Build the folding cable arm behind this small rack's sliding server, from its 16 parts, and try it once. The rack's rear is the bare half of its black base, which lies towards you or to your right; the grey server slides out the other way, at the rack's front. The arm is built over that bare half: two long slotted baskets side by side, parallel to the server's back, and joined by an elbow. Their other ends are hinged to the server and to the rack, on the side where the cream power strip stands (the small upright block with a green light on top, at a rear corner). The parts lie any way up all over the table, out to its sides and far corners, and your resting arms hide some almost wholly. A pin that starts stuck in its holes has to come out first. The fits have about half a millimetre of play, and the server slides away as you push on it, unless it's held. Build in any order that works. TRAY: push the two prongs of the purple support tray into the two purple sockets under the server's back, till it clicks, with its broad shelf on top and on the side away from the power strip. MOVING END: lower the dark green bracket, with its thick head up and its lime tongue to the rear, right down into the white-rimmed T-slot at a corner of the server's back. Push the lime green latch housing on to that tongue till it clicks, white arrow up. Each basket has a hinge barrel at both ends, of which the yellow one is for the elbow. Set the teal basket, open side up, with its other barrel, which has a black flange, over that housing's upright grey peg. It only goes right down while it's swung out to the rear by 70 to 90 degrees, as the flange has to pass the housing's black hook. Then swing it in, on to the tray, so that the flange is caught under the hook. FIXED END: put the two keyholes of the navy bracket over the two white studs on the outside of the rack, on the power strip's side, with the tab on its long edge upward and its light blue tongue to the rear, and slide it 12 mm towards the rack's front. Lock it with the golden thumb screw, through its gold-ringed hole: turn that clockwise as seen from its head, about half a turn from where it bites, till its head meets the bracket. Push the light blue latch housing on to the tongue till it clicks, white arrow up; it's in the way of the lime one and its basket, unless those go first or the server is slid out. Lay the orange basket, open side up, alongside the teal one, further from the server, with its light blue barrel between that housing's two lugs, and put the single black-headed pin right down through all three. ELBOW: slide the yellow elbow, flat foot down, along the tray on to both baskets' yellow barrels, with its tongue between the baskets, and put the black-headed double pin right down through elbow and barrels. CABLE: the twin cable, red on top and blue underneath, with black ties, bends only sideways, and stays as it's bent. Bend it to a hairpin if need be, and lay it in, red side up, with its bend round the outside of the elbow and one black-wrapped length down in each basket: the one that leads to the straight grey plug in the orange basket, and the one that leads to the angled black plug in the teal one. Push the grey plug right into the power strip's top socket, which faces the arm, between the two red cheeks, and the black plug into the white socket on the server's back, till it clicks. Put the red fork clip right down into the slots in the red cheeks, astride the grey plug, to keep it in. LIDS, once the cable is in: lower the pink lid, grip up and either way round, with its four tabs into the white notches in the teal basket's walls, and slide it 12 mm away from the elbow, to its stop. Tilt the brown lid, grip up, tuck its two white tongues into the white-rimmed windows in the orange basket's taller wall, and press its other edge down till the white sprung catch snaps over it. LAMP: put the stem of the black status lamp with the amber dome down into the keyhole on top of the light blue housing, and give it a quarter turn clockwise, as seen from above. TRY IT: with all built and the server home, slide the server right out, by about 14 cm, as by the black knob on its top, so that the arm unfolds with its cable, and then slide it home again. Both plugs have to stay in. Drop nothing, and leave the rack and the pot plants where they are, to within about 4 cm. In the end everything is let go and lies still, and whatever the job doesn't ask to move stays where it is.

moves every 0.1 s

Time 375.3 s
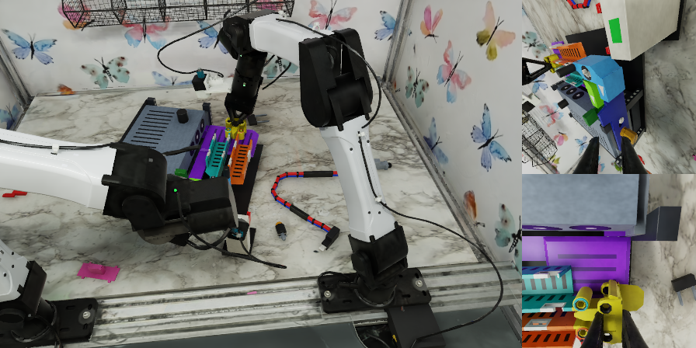C546 R483645430475596507516497599018 L466631359501569573469569435022

R501499490
R502499491499501499490
R502499492
R503499493
R503499492
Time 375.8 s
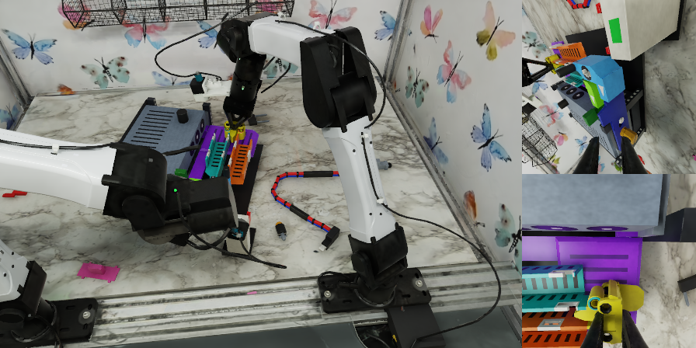C546 R483645427475596507515497599018 L466631359501569573469569435022

R503500492498502499490
R503499493
R504500493
R504500491
R504500492
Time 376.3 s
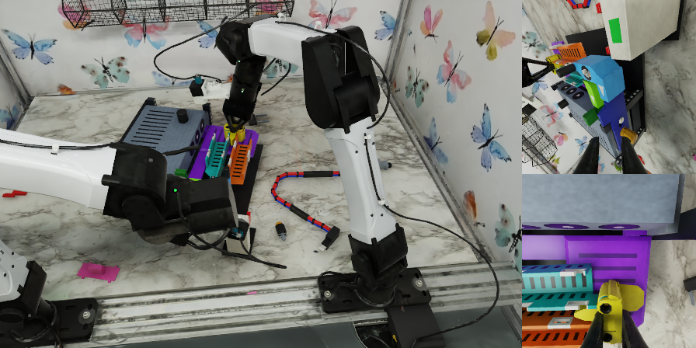C546 R483645425475597507515497599018 L466631359501569573469569435022

R503500495
R503500496
R503500496
R503500496
R503500496
R503500496
R503500496
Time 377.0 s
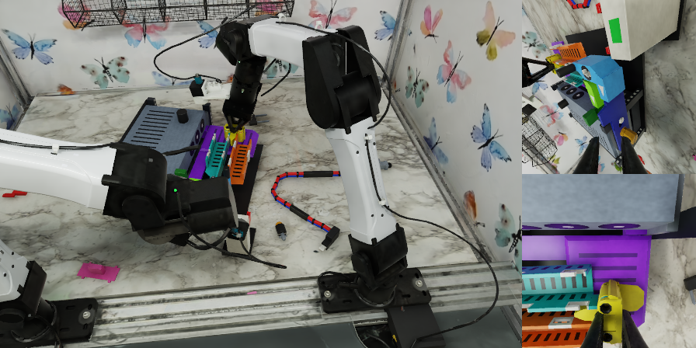C546 R483645425475596507517497599018 L466631359501569573469569435022

R503500496
R503500496
R503500496
R502500497
R502500497
R502500497
R501500497
R501500497
R501500497
R501500497
R501500497
R501500497
R501500497
R500500498
R500500498
R500500498
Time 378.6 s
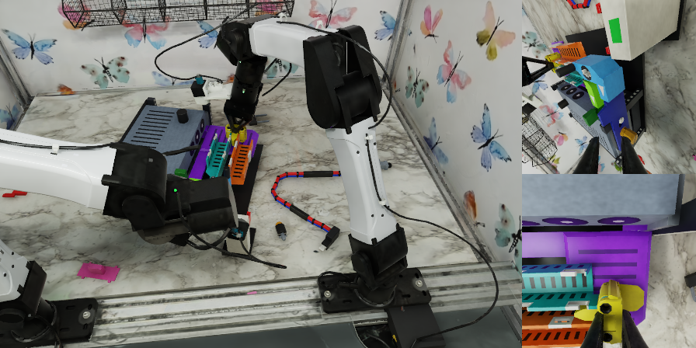C546 R484645424476597507517497598018 L466631359501569573469569435022

R499500498
R499500498
R500499499
R501499501500500500490
R500499501500500500514
R499499501501499501509
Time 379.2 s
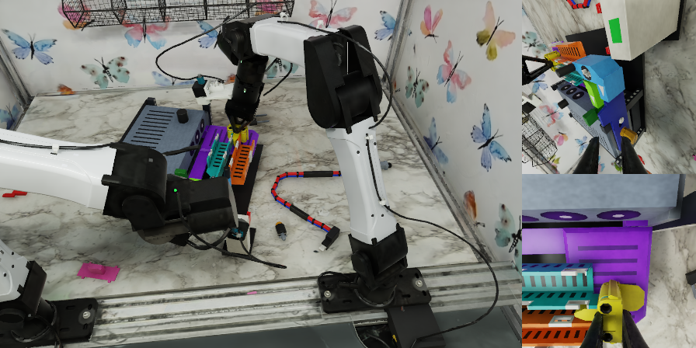C546 R485645424477597505518499598024 L466631359501569573469569435022

R498500501501499501507
R495499506503499502500
R495499506503499502500
R495499506503499502500
R495498506503500502500
R495499505503500502500
R495499505503500502500
R496499505503500502500
R496499505502500502500
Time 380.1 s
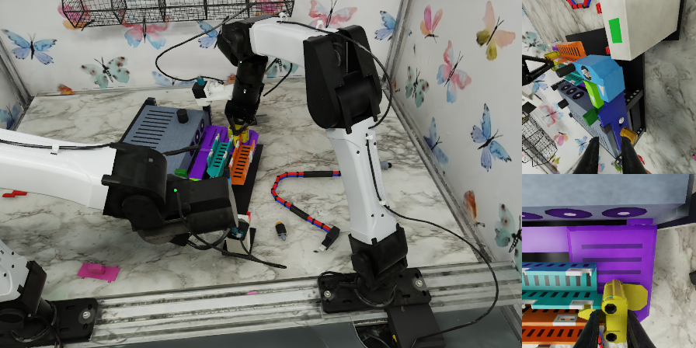C546 R485645423477597505517499598027 L466631359501569573469569435022

R497499505
R498499504
R498499504
R499499504
R500499504
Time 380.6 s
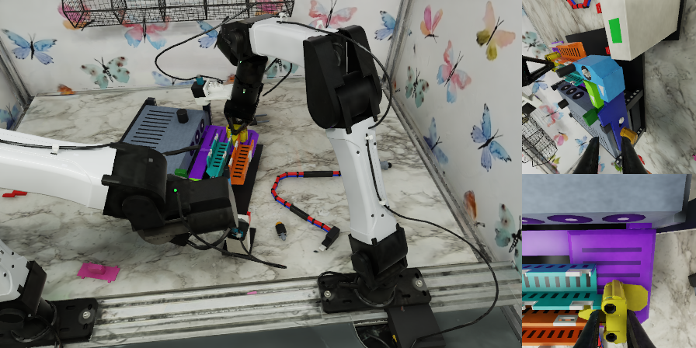C546 R484645423476597505517499599027 L466631359501569573469569435022

R501500503
R501500503
R501500503
R501500502
R501500502
R501500502
R501500502
R501500502
R501500502
R501500502
R501500502
R501500502
hold
R504487501
R508475500502500500500
R508469510503508500506
R507470516503515500506
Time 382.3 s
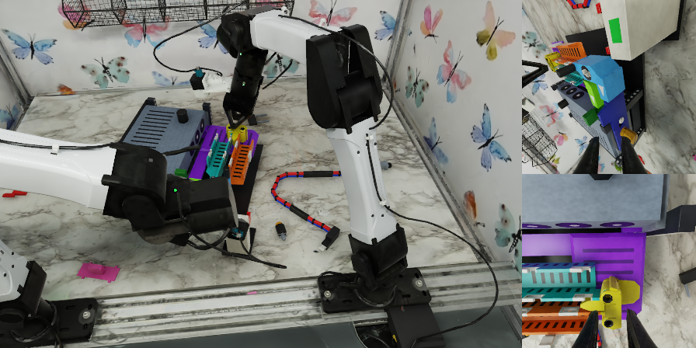C546 R484639425475596508519497598030 L466631359501569573469569435022

R508477524503521500506
R509488526502525499500
R510509526500527498500
R509524527498528498500
R508532529499528499500
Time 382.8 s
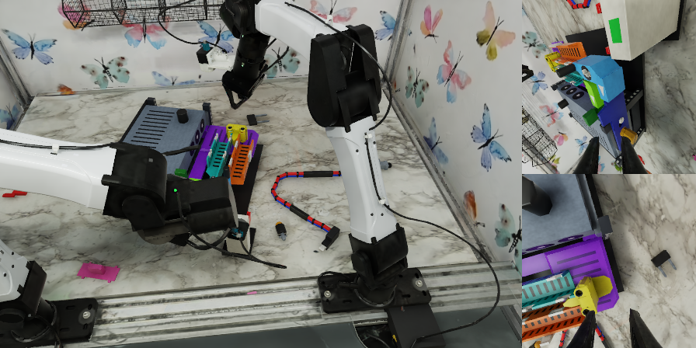C546 R486633434477595519545493589034 L466631359501569573469569435022

R507533533501528500500
R507532534503528502505
R507532534504529502505
R507534533504529503500
R507533534504529503500
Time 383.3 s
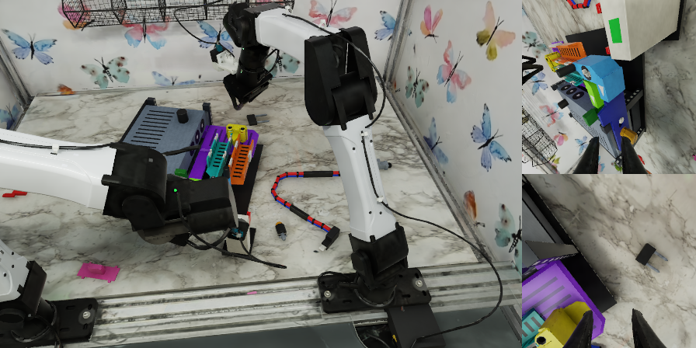C546 R487641443481594529571493570039 L466631359501569573469569435022

R508533533504528504500
R509532533505528504500
R508526525504521503500
R508524523504520503500
R507523521504518503500
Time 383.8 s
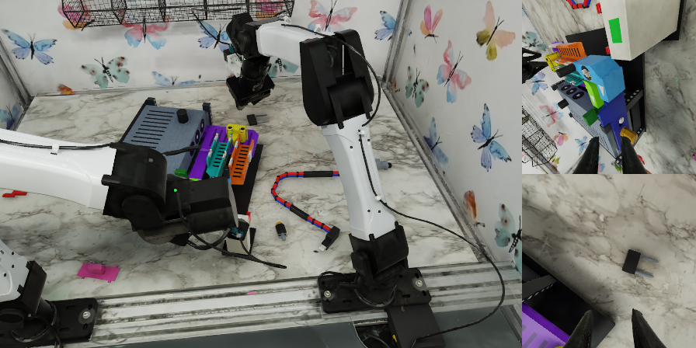C546 R489647451484592537587495549039 L466631359501569573469569435022

R508524520503518503500
R507523516502514501500
R508522515502513501505
R507520513502511501505
R508520512502511501500
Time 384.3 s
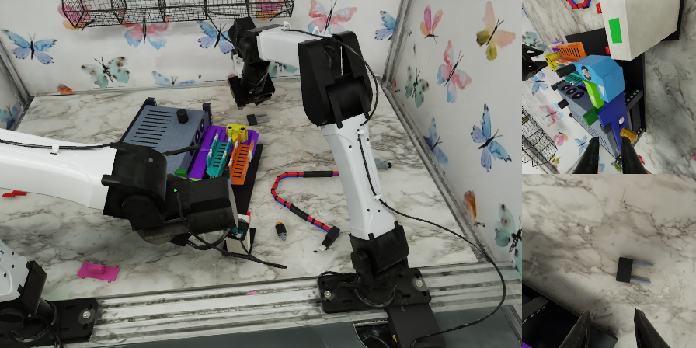C546 R490650456486590542593498536043 L466631359501569573469569435022

R508521512502511500500
R508522512502511500500
R508522512502511500500
R507520510501509500500
R507517508501507499500
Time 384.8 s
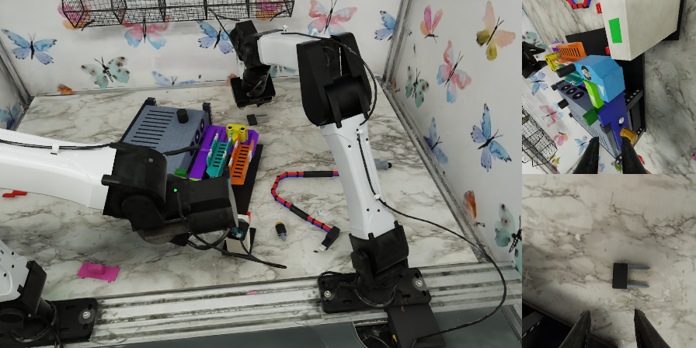C546 R491653458488589544596500528043 L466631359501569573469569435022

R506515506500505499500
R506515505500504498500
R505515505500503498500
R505515505500503498500
R505513504500502498500
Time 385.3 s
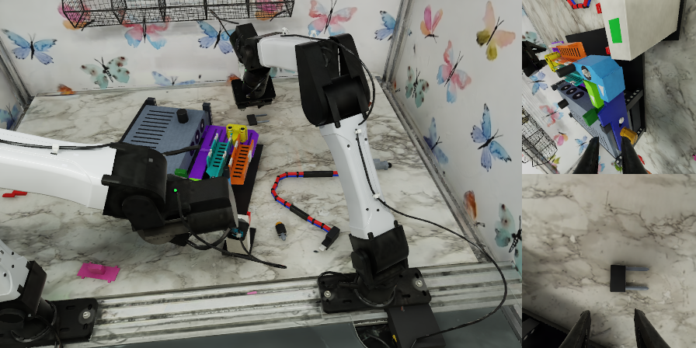C546 R491655459489589545597499525043 L466631359501569573469569435022

R504508502
R502502501
hold
hold
hold
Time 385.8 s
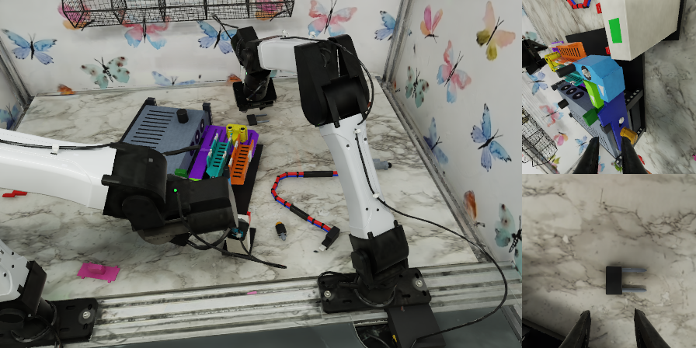C546 R492657460491589545597498524043 L466631359501569573469569435022

hold
R499509505
R500518510500501500500
R499518510
R499517512
R498509515
R496502516504500502500
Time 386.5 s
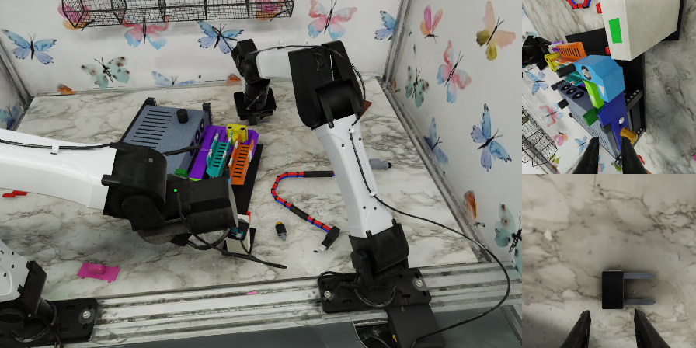C546 R493666461492590543597497523043 L466631359501569573469569435022

R496502515504500502500
R497503512503500501500
R496503512
R497502511
R497501510502499501494
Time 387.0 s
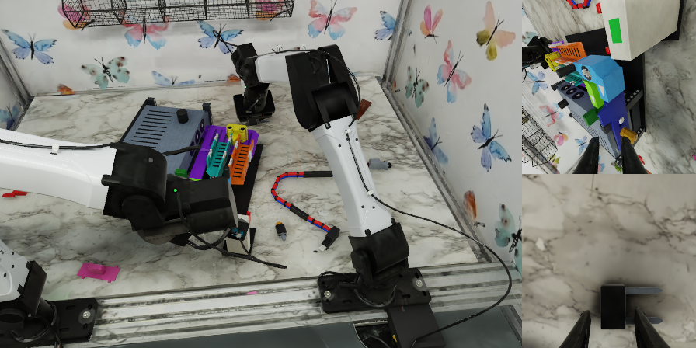C546 R492669464492589544597497523042 L466631359501569573469569435022

R498501510502499501494
R498502510
R497501508
R497499507
R497497505
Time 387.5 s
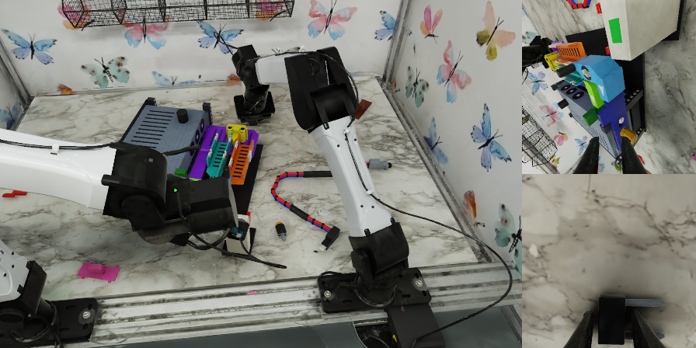C546 R492671466492589545597498522038 L466631359501569573469569435022

R497497505
R497497504
R497497504
R498497503
R498497502
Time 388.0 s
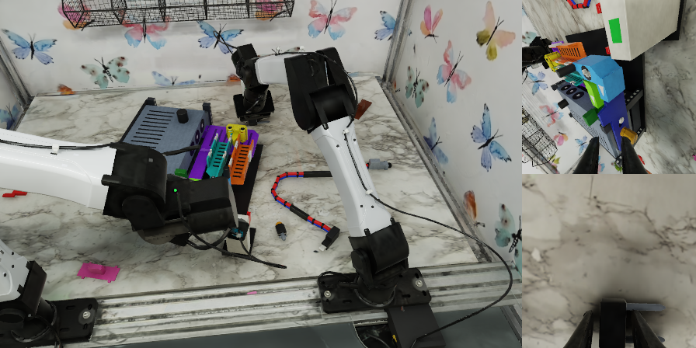C546 R492670467492589546597498523038 L466631359501569573469569435022

R499498501
hold
hold
R500501498
hold
hold
R501501499
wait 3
R500501497500501500500
R501501496499503500500
R501501496
R501501496
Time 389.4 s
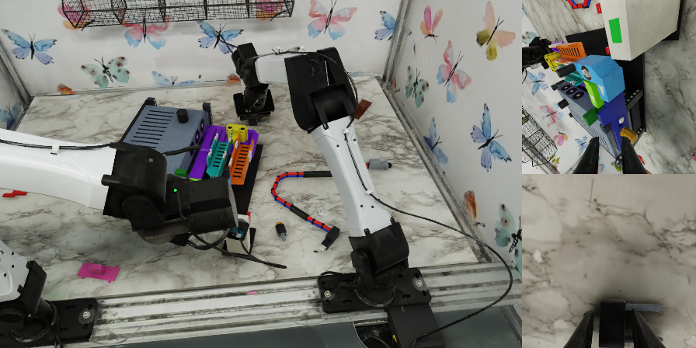C546 R492670467492589546597498523038 L466631359501569573469569435022

R501501497500502500462
R501500497500501500462
R501500497500501500478
R501500497500501500478
R501500497500501500478
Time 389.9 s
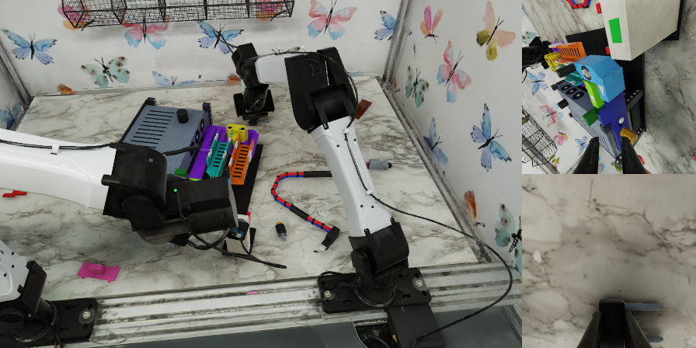C546 R492670467491588546597498522022 L466631359501569573469569435022

R502501497
R502501497
R502501497
R502501497
R502501497
R502501497
R502501497
R501501497
R501501498
R501501498
hold
R500486498 L503502504497496493500
